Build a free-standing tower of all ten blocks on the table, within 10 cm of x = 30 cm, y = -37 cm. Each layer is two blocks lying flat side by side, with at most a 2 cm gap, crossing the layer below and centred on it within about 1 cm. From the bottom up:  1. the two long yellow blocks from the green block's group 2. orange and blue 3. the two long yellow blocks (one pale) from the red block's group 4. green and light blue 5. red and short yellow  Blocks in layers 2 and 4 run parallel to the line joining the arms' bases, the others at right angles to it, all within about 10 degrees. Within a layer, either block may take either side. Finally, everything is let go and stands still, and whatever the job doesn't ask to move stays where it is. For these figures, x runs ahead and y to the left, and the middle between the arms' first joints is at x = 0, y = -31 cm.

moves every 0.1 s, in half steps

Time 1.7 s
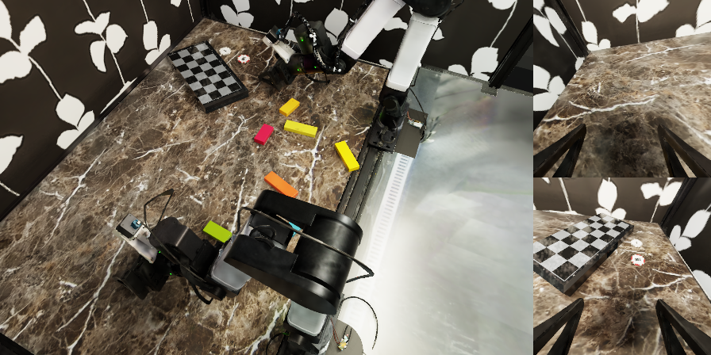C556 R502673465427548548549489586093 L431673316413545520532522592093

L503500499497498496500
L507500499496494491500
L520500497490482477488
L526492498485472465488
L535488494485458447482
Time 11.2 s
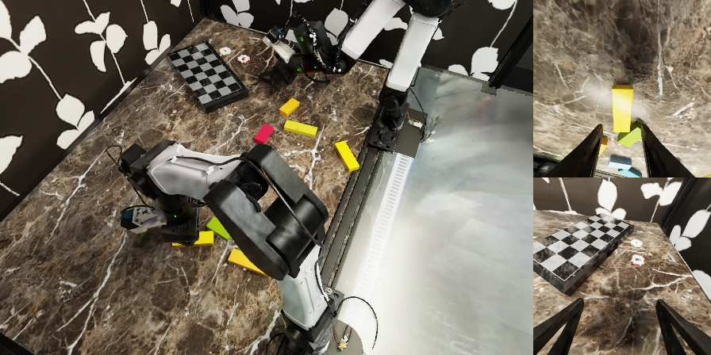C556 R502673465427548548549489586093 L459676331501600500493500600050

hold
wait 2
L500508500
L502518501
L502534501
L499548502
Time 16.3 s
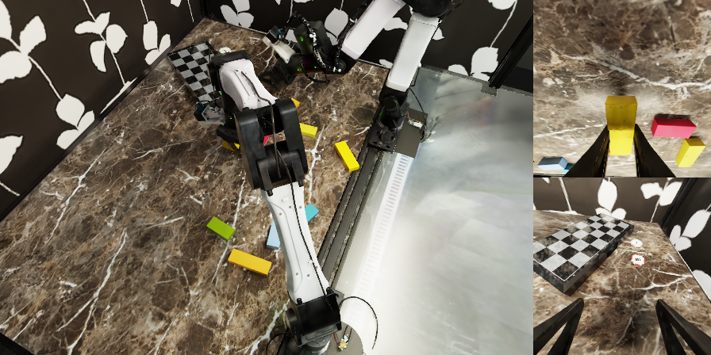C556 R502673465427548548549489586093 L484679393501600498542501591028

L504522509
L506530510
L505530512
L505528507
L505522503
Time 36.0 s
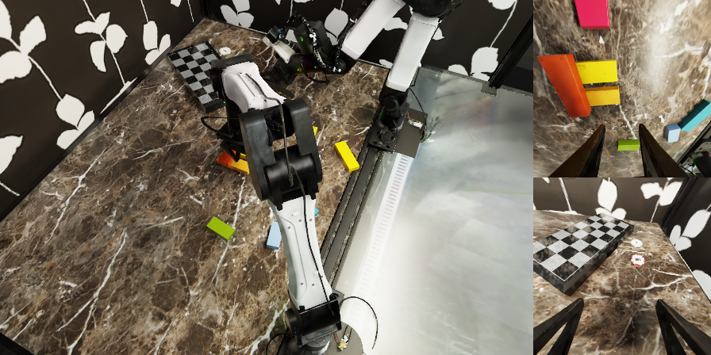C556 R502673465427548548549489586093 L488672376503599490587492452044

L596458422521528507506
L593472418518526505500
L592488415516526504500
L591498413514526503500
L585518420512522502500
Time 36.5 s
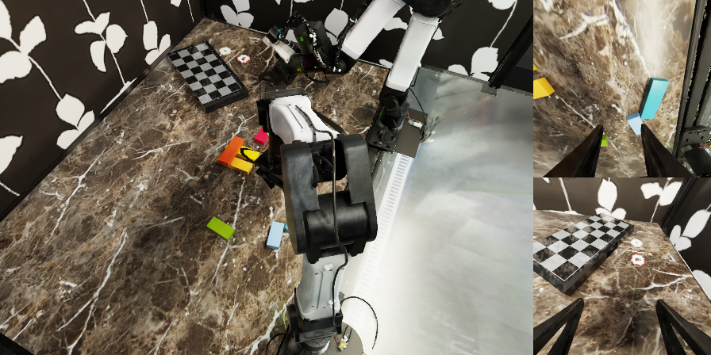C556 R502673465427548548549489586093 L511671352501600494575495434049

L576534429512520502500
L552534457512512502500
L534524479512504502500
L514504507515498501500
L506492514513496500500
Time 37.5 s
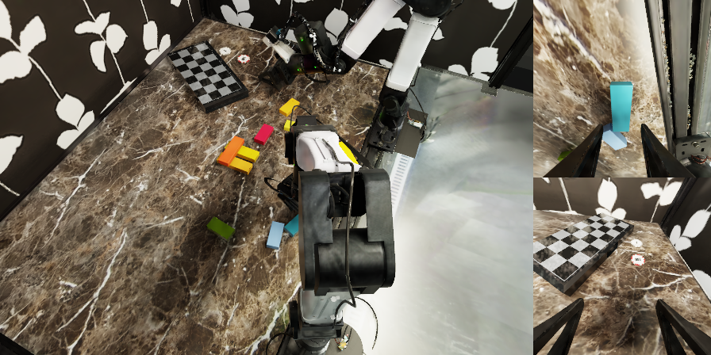C556 R502673465427548548549489586093 L521678343500600497570498428049

L501490503
hold
hold
hold
L501508503
L503516506
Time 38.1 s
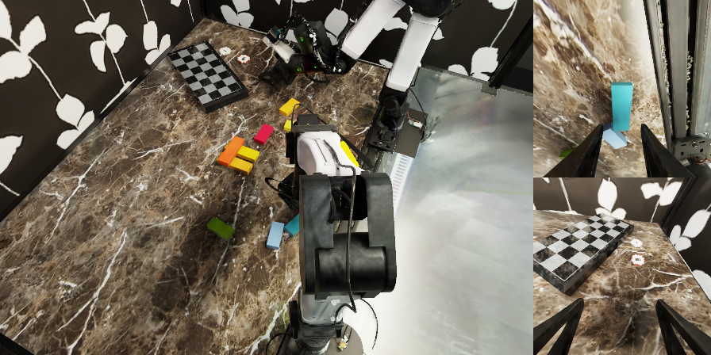C556 R502673465427548548549489586093 L521677344500600499570500429049

L503534506
L503552506499502502500
L502560501
L500554500
L498534504
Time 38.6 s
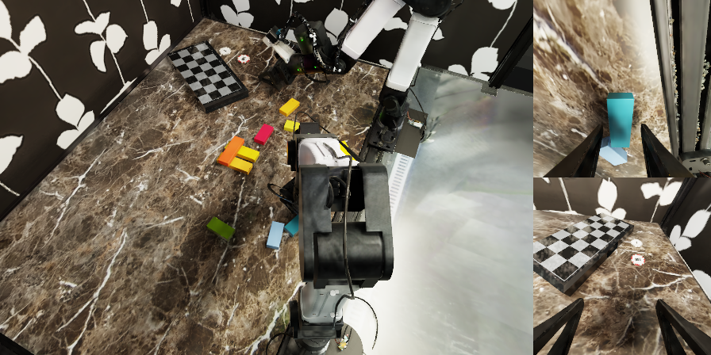C556 R502673465427548548549489586093 L522683344500600499569500428049

L498522504
L497516501
L497516496
L497516494
L497516492
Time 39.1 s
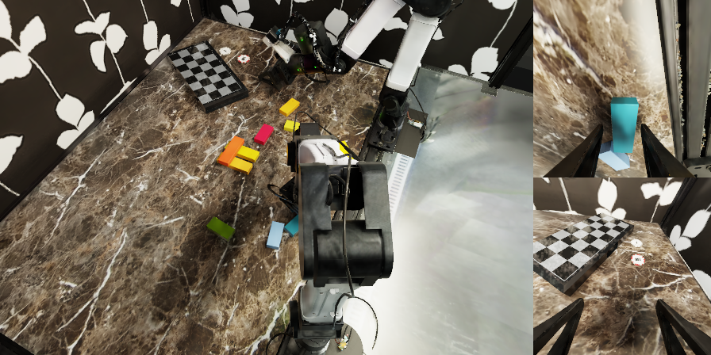C556 R502673465427548548549489586093 L522684345499600501569501428049

L497512492496500500467
L498506495497500501467
L498484499498500499482
L500466500500502500489
L499446502500500500489
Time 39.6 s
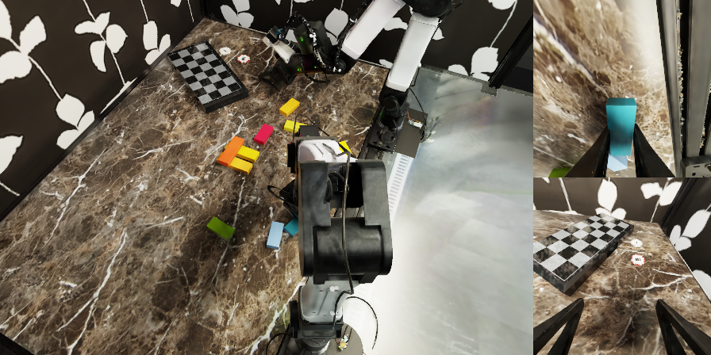C556 R502673465427548548549489586093 L522685344499600498569499428028

L499430506502502501489
L486424522504496500490
L474428532503492499490
L450448560500486500490
L430468581498478499490
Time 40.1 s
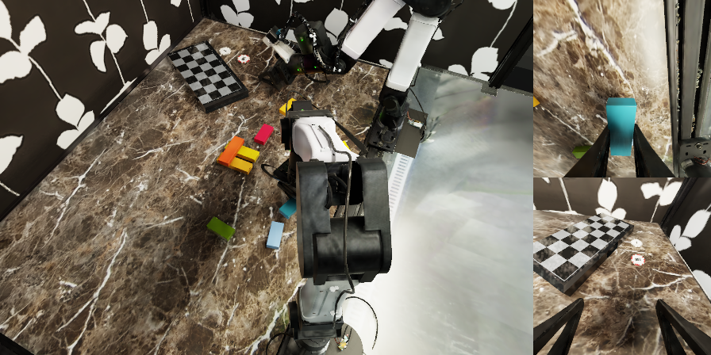C556 R502673465427548548549489586093 L517674352499600501574501432028

R506500492499502497500 L415486600496476498490
R511500483497504494500 L409492608496474498490
R533502454491514484485 L406488613498474499490
R553500429484522474485 L407488616501472498490
R581506402475534462478 L418494599498474499490
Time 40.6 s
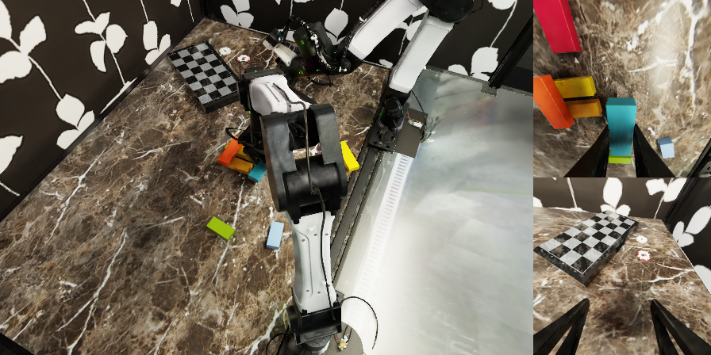C556 R503671458429552547550489586079 L499674375499600500584501446028

R606520393468546449485 L427502583496474498490
R621530390463554442477 L452504552495480497490
R637534394460560438485 L470504527493486496490
R653534400460564438492 L487498502493490496490
R657528400459566440500 L495492497495494497490
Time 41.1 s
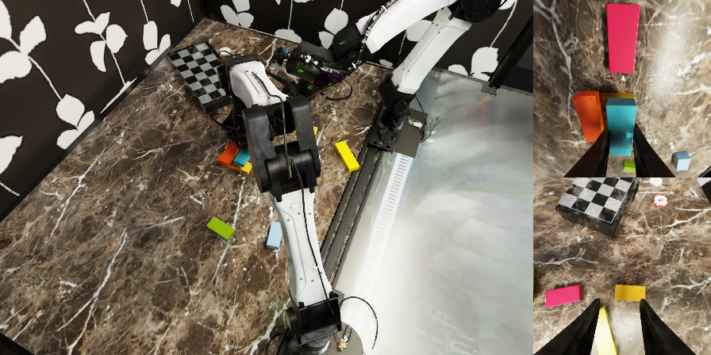C556 R517671428457581539564497577051 L489677388499600499590501456028

R656524397458568446500 L498490495
R654520393455568449500 L497490496
R647516388451568456500 L496492500
R639514386449568460500 L496492500
R627514393451562465500 L496494500
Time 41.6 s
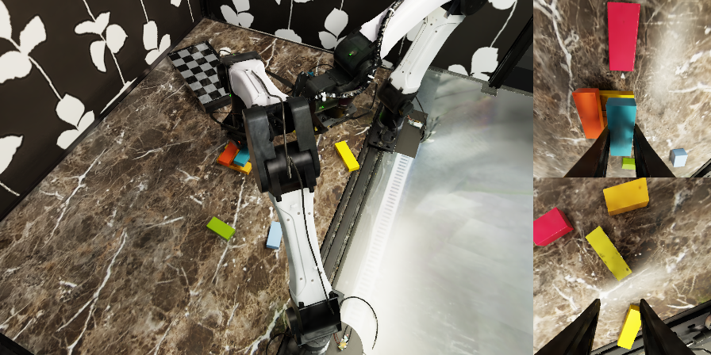C556 R539674403486597518584502554050 L489676388499600498590500457028

R611512400455558469500
R585508429466548478500
R567508459478536482500
R546506486490526485500
R532504499497516489500
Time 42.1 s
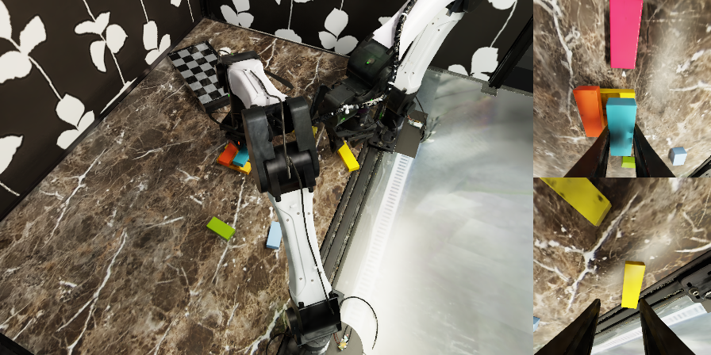C556 R549676390496600499594504534050 L488675387499600498591500458028

R526504507503508490500
R523504512505504491500
R522504514505502491500
R522504514505502491500
R519504515506500492500
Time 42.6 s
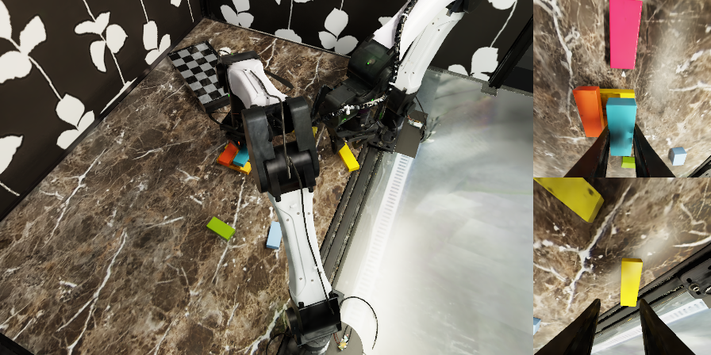C556 R550676389498600499595502531050 L488675387499600498591500458028

R516502513506500494500
R511500508
R506500506
hold
hold
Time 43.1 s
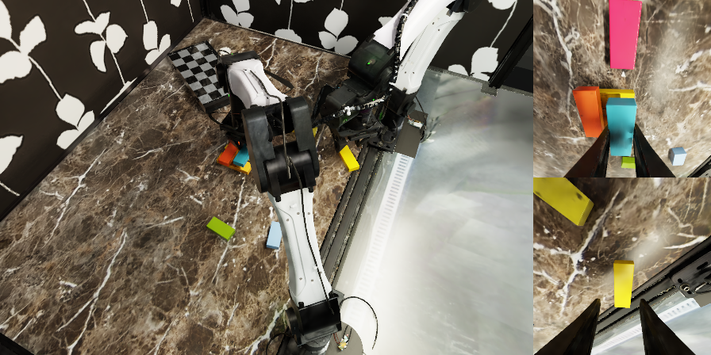C556 R552676391501600501595499531050 L488675387500600498591500458028

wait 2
L498506504
L496512503
L495524504
L494532503
R501510498 L495534502
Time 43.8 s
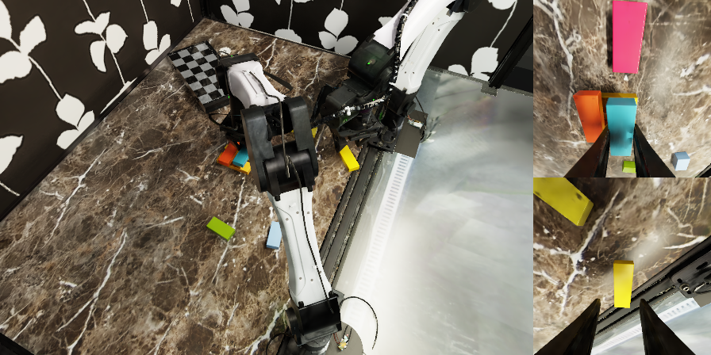C556 R552676391501600501595499531050 L488677388499600499591500458028

R505518498 L497534496
R505536498 L500526496
R500546496 L500518496
R495544493 L501512494
R489538490498504504500 L501512494
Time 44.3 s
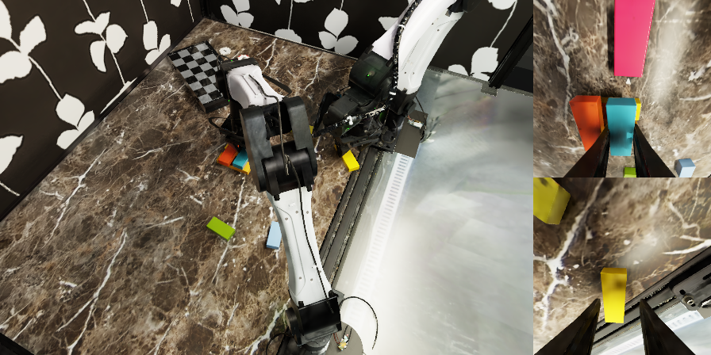C556 R555683392502600502595497532050 L488680389499600499591501458028

R486524488497504505500 L502512492
R487514491497504505500 L502512492
R490506493 L502508492498500499514
R493504496 L500504496500500500509
R495504497 L498478499500500500506
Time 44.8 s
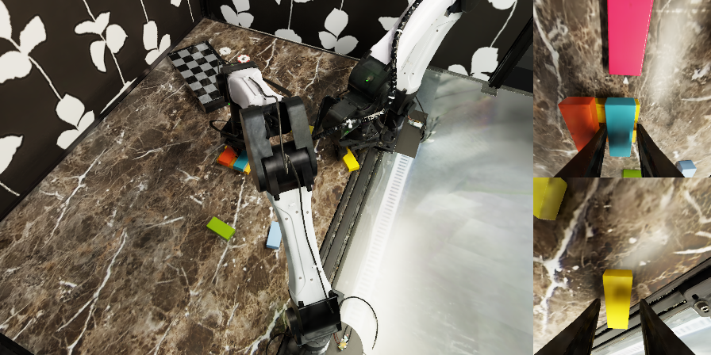C556 R554685391501600501595499531050 L488682388500600498591499458037

R495504497 L499452502
R496504500500500500466 L499434502
R497504501500500500466 L500428500
R499484502500500500482 L498436478501488498500
R499466502500500500489 L495440461501476498500
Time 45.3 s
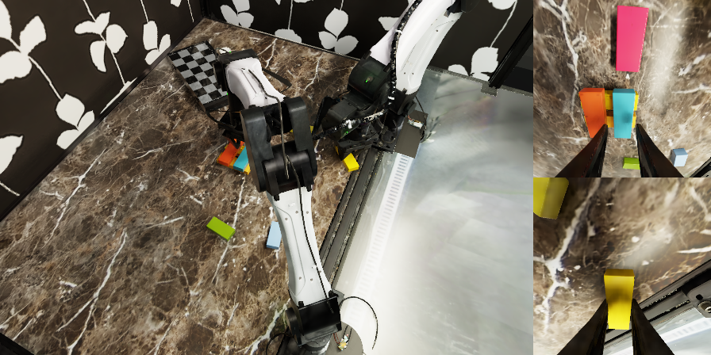C556 R553685390500600500595500531027 L487675389500600499591500459037

R499442502500500500489 L486448432505450498506
R494422499500500500489 L480450410512430499506
R476410499500494500490 L473454397517410502508
R462410503501486498490 L466458405524400506505
R427426505504472497490 L463466412527394510506
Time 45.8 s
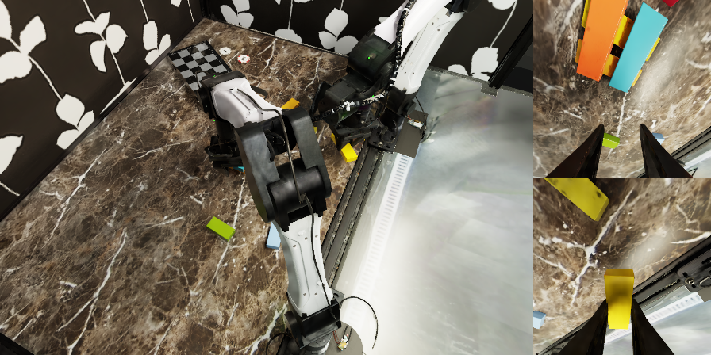C556 R549672388498600499595502532027 L484672367502600498600498499046

R399446503505458496490 L462472414526392511500
R371470500506444494490 L459482415524392515500
R356482494504436497490 L458490412521390516500
R348488492500430500490 L459510419518398517500
R345488490499428502490 L458524426516408517500
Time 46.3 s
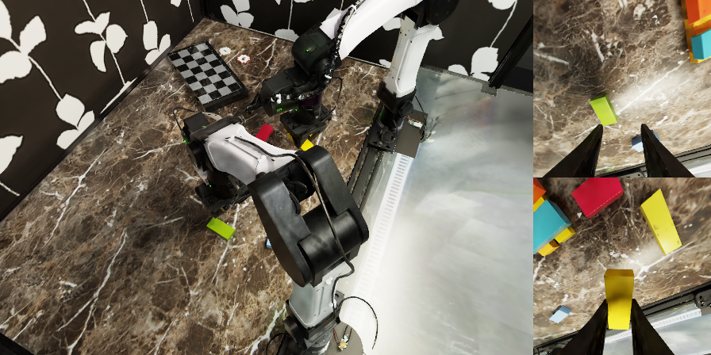C556 R520667387501600501582499558027 L479674343497600505576499565049

R344488492499428502490 L463524454513432518500
R344488492500428500490 L467514476511450517500
R358492495501432498490 L470496500511472517500
R370494497502436496490 L474484507510482515500
R410506502503448495490 L478480507507490513500
